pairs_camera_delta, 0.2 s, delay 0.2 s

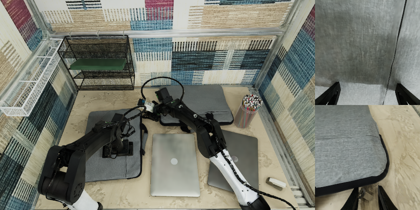R -73 53 1068, -74 25 63, 15 -84 51, 29. L -175 233 894, 2 59 81, 100 -8 3, 87. Camera 876, -3 -64 -77

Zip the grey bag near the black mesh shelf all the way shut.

R: position x=+1 y=+2 z=+2 rotation rx=+0.0 ry=+0.1 rz=+0.0 grip=-29 | L: position x=+1 y=+3 z=+8 rotation rx=+0.5 ry=+0.5 rz=+0.3 grip=+1
